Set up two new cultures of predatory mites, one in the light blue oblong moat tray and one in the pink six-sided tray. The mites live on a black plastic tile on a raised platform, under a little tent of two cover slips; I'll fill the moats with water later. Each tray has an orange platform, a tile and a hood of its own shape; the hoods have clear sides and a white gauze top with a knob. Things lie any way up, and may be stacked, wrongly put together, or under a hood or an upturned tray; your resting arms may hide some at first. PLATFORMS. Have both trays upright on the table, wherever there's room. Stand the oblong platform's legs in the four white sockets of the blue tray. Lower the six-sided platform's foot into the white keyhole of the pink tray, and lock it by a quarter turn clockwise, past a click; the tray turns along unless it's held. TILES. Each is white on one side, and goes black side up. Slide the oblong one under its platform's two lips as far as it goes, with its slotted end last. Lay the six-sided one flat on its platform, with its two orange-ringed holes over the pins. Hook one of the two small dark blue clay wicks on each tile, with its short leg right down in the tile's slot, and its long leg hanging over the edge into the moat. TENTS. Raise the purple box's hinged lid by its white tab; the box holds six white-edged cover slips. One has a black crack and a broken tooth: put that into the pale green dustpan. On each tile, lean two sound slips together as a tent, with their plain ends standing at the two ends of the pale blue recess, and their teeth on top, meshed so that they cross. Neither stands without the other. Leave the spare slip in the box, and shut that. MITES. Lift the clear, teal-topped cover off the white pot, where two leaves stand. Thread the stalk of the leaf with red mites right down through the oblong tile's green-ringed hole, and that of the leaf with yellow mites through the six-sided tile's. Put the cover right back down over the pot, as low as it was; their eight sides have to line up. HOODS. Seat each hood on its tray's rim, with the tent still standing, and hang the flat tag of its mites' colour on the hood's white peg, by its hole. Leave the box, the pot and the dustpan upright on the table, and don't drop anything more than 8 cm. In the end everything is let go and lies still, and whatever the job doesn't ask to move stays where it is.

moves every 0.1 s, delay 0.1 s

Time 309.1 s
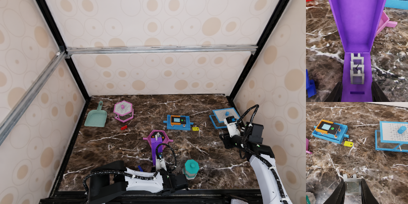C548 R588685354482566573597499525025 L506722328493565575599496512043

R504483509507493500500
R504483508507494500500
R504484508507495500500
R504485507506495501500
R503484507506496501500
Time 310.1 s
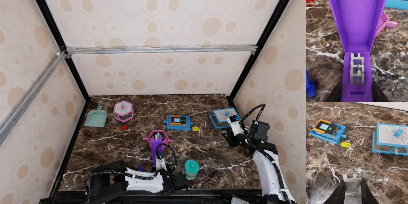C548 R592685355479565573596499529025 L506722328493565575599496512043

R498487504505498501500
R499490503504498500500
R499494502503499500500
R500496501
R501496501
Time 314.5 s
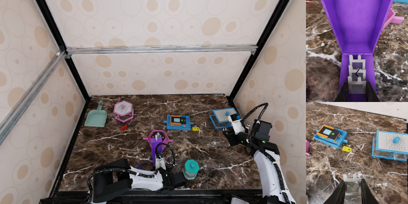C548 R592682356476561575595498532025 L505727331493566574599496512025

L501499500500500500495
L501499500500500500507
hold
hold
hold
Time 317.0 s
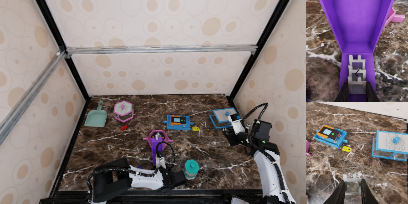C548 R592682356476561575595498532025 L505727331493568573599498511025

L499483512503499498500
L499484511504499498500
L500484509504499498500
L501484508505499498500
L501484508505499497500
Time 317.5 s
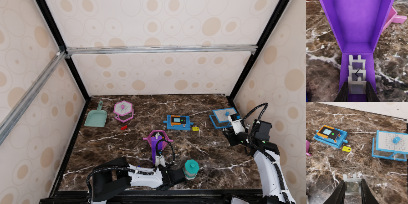C548 R592682356476561575595498531025 L505727332492569572599499512025

L501484508505499497500
L501484508505499497500
L501485507505500498500
L501487505504500498500
L501492502503500499500
hold
L498510497498501502500
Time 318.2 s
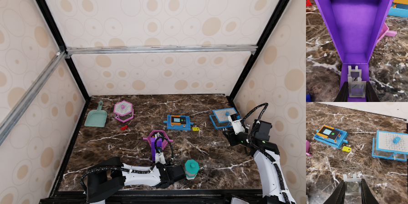C548 R592682356476561575595498531025 L506720335494565576599494513025

L497513496497501503500
L497513496497501503500
L497513496497500503500
L497512496497500503500
L497510497498500502500
L498506497
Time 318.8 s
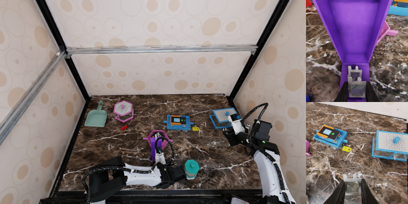C548 R592682356476561575595498531025 L505722335493565576599496512025

L499503498
L501501498
hold
hold
hold
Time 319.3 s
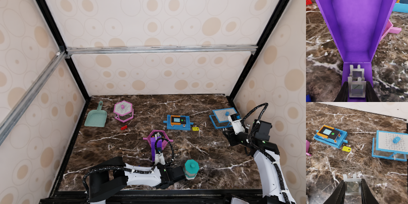C548 R592682356476561575595498531025 L504723335493566575599497512025

L501490497
L501480495
L503470491
L507461488
L517462489499500497500
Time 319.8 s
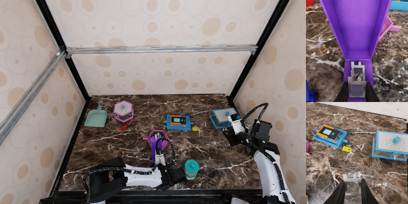C548 R592682356476561575595498531025 L505721333492566574599499512025

L523469492498500498500
L522479497497501500500
L518490499496501502500
L520494503492503504500
L528490507489505504500
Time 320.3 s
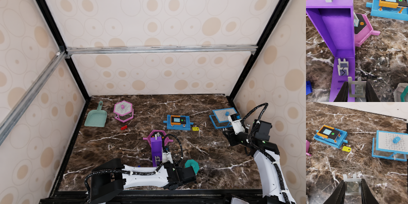C548 R592682356476561575595498531025 L514712330495568573599495511025

L534483514485509503500
L533480519482513504500
L520486515484512505500
L517488516483515504500
L518488516482519504500
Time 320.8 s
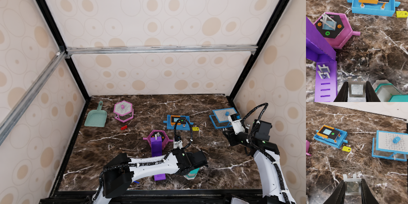C548 R592682356476561575595498531025 L528706336501579561600496502025

L522484522481522501500
L523481526482524498500
L519482525484526496500
L518484523485528495500
L518484522487530493500
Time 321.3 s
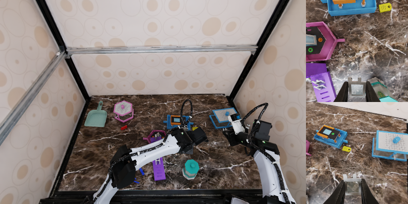C548 R592682356476561575595498531025 L536700347514590542598493481025

L519483523489530490500
L517483523492531488500
L516482523494531486500
L516482523498530485500
L516481524500530483500
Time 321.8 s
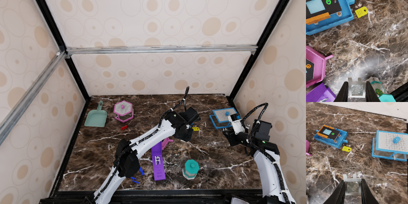C548 R592682356476561575595498531025 L542696359535591522587478455025

L515481523504529482500
L514480522508527480500
R490504508501494501500 L513480524511526479500
R481509516502487503500 L515477527513526477500
R472513525504481504500 L516466530516526474500
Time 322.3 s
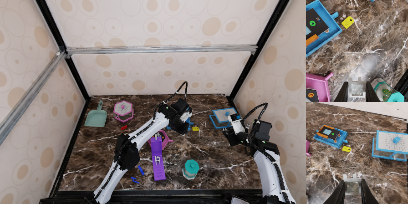C548 R592682357475561575595498533025 L544698368552585509567466434025

R465514531505476506500 L515466532518525474500
R472505525507481504500 L514472525515520479500
R472500527509480505500 L513477524515520480500
R470496530511478505500 L512478525517520480500
R474495527510481504500 L511477521515517482500
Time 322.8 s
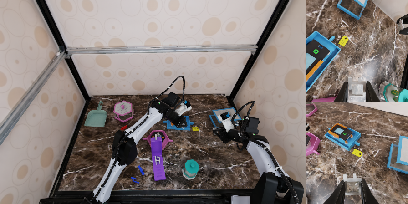C548 R583690364456559567586504552025 L546695378569572503544462419025

R471499527509479505500 L507476525517517481500
R468500527510478506500 L505475527519518479500
R473497524509481505500 L506476522517516481500
R470502524509479506500 L502479524519516481500
R468502524509478506500 L501480526521517480500
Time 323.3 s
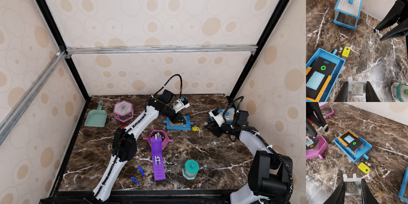C548 R575694374439553559572505569025 L546695386579561499525466409025

R473500522508481506500 L502478521519515482500
R470503521507479506500 L498483524521515481500
R468504521507477507500 L494485526523515480500
R473503518506481507500 L496484521521514482500
R470509514504479507500 L492493521519513483500
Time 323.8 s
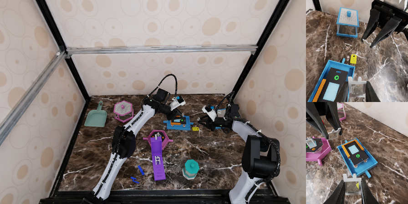C548 R567698386424544547553500585025 L544695397588547497507480402025

R468511513502478508500 L489500520518513484500
R473506513502481507500 L492496514516511486500
R472509509501481508500 L487502514513510488500
R472510505499480508500 L482507515511510489500
R473509508500481508500 L481510515510509490500
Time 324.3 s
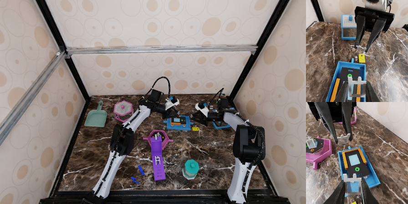C548 R560701393415540534536497593025 L540701402592539494499488401025

R472511505498482508500 L481511513509508491500
R475511498496483507500 L483505508508507492500
R479508498496485507500 L489497504508507491500
R481508493495489507500 L499493501508506492500
R482510488493493506500 L505493499507506493500
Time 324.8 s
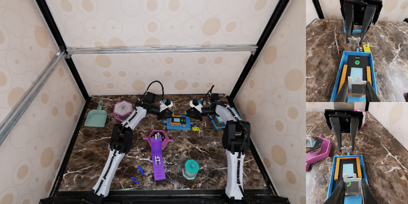C548 R554705401408535519518492598025 L534710407593536492495492400025

R482509487493495506500 L508495499506505493500
R483509491494496505500 L508494500505504494500
R485510493494496505500 L509493500505504494500
R487511494494497505500 L510494498504504494500
R487512495494498505500 L511494498504504494500
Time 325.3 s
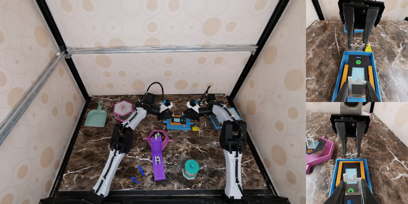C548 R550706400407534515513493599025 L534712408593535492494494400025

R488509496495498505500 L510493498504504494500
R489508495494498505500 L507493499504504495500
R492506495494498504500 L505494499503504495500
R494506494493498504500 L504492499503504495500
R494506494493498504500 L504487500504504495500
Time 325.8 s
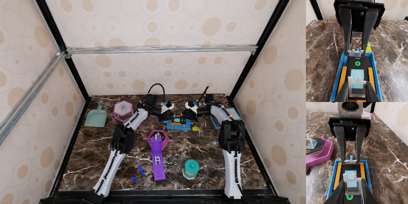C548 R548707401407534514512492599025 L536714407593535491493494400025

R494505494493498504500 L503483500505503494500
R494505494494498504500 L503482499505503494500
R495504494495499504500 L503485498504503495500
R496502495496499503500 L502483499503503496500
R498500497497500502500 L502483500503502497500
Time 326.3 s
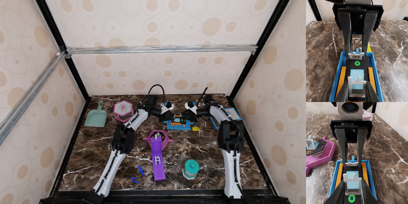C548 R546708400406532512511496599025 L537714407594532490491495401025

R500501498 L501486500503501498500
L500497499
R500502499
hold
L499497500
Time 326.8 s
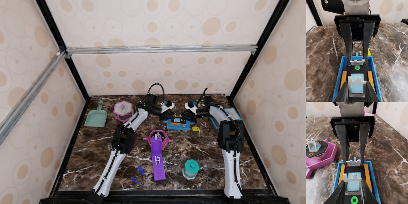C548 R546709399405531511512499599025 L538711407595530489490497401025

L499497500
R500498502 L500496501
R501498501 L500495501
L500494501
L500495501
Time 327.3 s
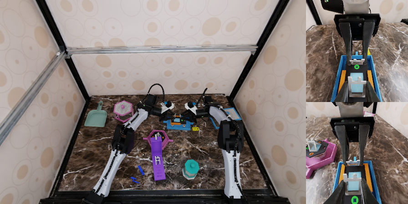C548 R546709399405531511512499599025 L537712407595530489490496401025

L500497501
hold
L500503501
L500503501
R498503501501500499500 L502507501
R496506501501500498500 L504510501500500502500
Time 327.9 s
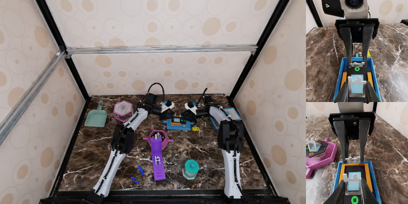C548 R546709399405531511512499599025 L538710407595530489490497401025

R494508501 L506513501
R495507501500500497500 L505513501
R495508501500500497500 L504524499497499504500
R496510502500501496500 L503531499496499505500
R496512503500501496500 L502533498496499505500
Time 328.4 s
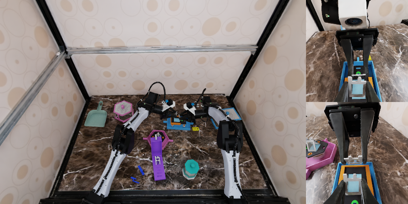C548 R544710399405531511511497599025 L539707407595530490489502401025

R496514502500501495500 L503534497495499505500
R497511502500501496500 L502533498495499505500
R499510502499501496500 L501531498495499504500
R500508502499501497500 L499530499495499504500
R501507502499501497500 L499530499495499503500
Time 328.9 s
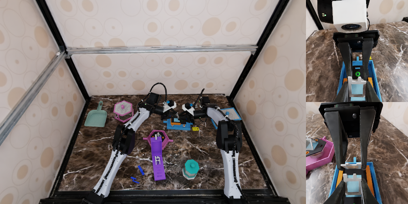C548 R543712399406532511510497599025 L540708406594532490489502401025

R501507502499501497500 L499528500495499503500
R501507502499501497500 L499527500495499503500
R501506502 L499522500496499502500
R500505501 L499519500496499502500
R500504501 L500513500497500501500
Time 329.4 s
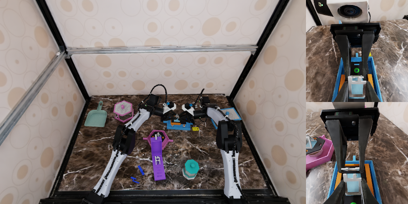C548 R543713399407534512511496599025 L540713406594534490490499401025

R499503500 L500506500
R499502500
L500496500
L500496500
L500496500
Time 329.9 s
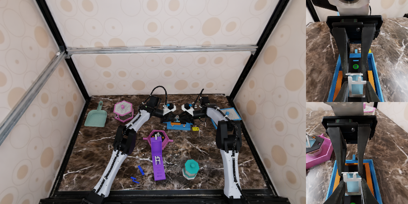C548 R543713400407535511511497599025 L540716406593534489490498401025

L500497500
L500498500
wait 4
R500501500 L501500501
R499502500 L502501502
R499503500 L503503503
R498504500 L503507502
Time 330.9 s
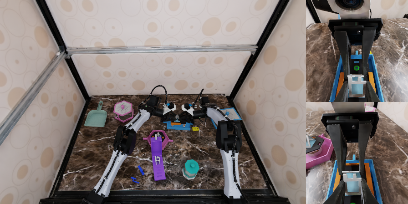C548 R543713400407535511511497599025 L540714407594534490490499401025

R500504500 L501509500
R501504500 L499508499
R501504500 L499505499
R501503500 L499503500
R501502500 L500503500
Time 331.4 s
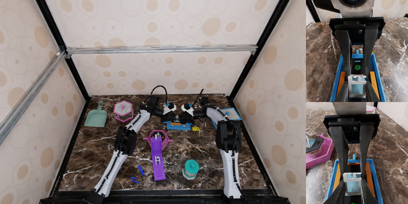C548 R543714400407535511511498599025 L540716407593534490490498401025

R501502500 L500503500
R501502500 L500504500
R501502500 L500504500
R501502500 L500504500
R501502500 L500502500
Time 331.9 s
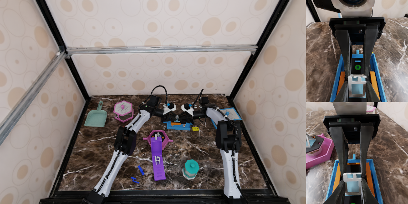C548 R543714400407535511511498599025 L541717407593534490490498401025

R501502500
R501502499
hold
hold
hold
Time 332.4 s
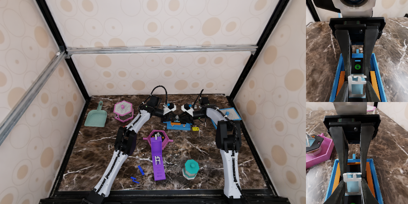C548 R543715400407535511511497599025 L541717407593534490490498401025

hold
R500500500499500500527 L500500499500500500528
R500500500499500500527 L500500500500499500528
R500500500499500500517 L499500500500499500516
hold
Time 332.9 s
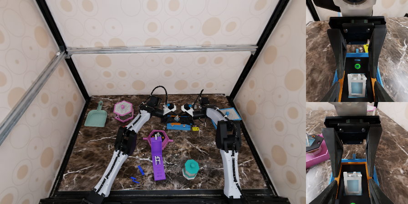C548 R543715400407535511511498599051 L540719407593534489490496401051

L500491501
R500498500 L500492500
R500498501 L499492500
R500498501 L500492501
R500497501 L500493501
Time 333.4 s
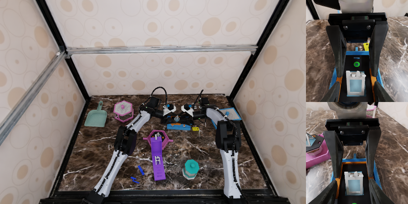C548 R543715399407535511511499599051 L540719407593534490490496401051

R500497501 L500493501
R500498501 L500493501
R500498501 L501493500
L501493500
L500494500
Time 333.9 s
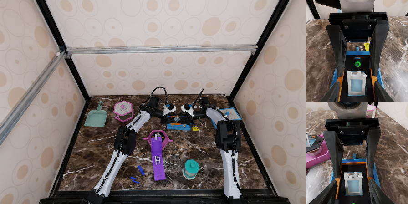C548 R543715399407535511511498599051 L540718407593535490491497400051

L500496500
L501497500
L501497500
L501497500
L501498500
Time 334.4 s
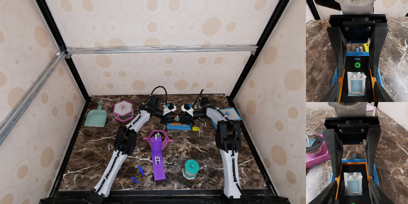C548 R543715400407535511511498599051 L540718407593535490491497400051

hold
hold
hold
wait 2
R501497501501501500500 L499497500501501500500
R503494503502501500500 L497493502502500499500
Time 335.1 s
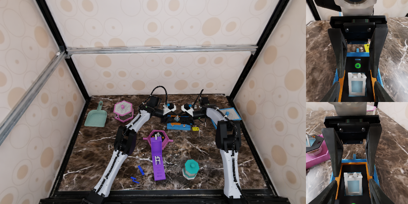C548 R543715400407535511511498599051 L540717407593534491491497400051

R505491502 L494492502
R507488501 L490496500
R516480500 L482492502500501500500
R523472499 L476486503501501499500
R528469496500501500500 L472484503502500499500
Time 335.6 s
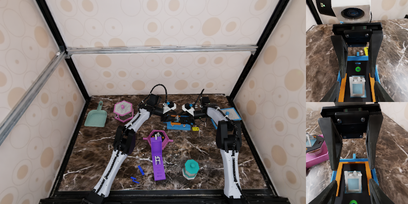C548 R546712400407535512511497599051 L539711408594534491490501400051

R528471491 L472485502
R524477483498503497500 L490488495
R520479478499506495500 L508491490498501501500
R522477471501510491500 L516499486495500502500
R528469474507513486500 L520503485494500503500
